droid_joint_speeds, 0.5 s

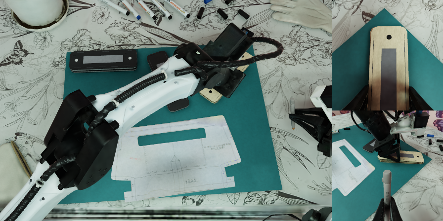R joints -41 83 37 -45 -63 -92, 248 -319 108, 57 68 -47, 77 -64 1, 8. L joints -54 153 136 -39 -4 -8, 397 -199 30, 38 -39 -84, -70 -72 2, 55. Camera 23 -24 712, 39 -3 -92, -7 -100 0

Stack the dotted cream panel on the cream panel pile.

[0.00, 0.00, 0.00, 0.00, 0.00, 0.00, 1.00, 0.00, -0.01, -0.02, 0.02, -0.01, 0.00, 0.52]
